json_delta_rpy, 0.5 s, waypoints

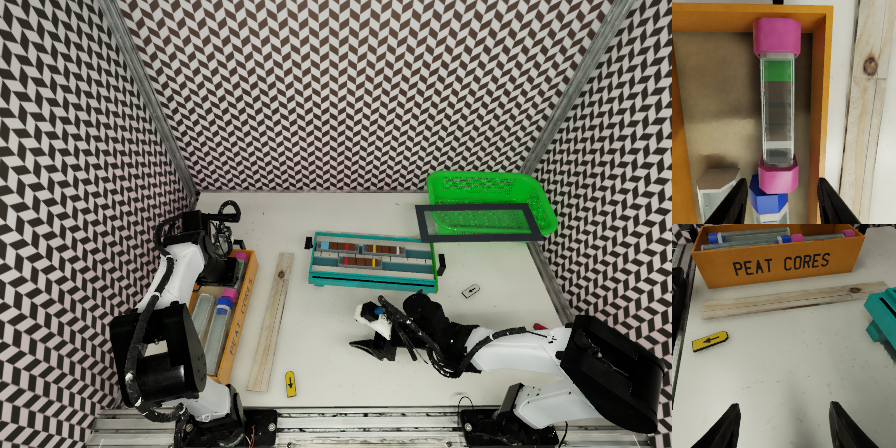R 182 22 108, 24 85 -46, 96 -26 1, 56. L 317 354 120, 28 -5 -96, -8 -100 3, 44. Camera -129 80 883, 63 -1 -77, -1 -100 1

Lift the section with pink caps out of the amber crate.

{"right": {"position": {"x": -0.1, "y": 0.0, "z": -0.2}}, "left": {"position": {"x": 43.4, "y": 1.7, "z": 2.8}, "rotation": {"roll": 1.5, "pitch": -5.8, "yaw": 0.1}, "grip": 0.47}}
